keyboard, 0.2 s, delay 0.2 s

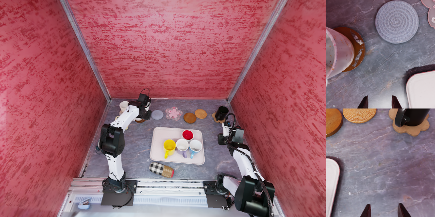R 399 817 438, 1 72 70, 100 0 -2, 32. L -129 792 588, 11 92 38, 96 0 -27, 29. Camera 928, 0 76 64, 100 0 0

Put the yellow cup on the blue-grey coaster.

R> x1 L> d13 s21 i1 e4 l1
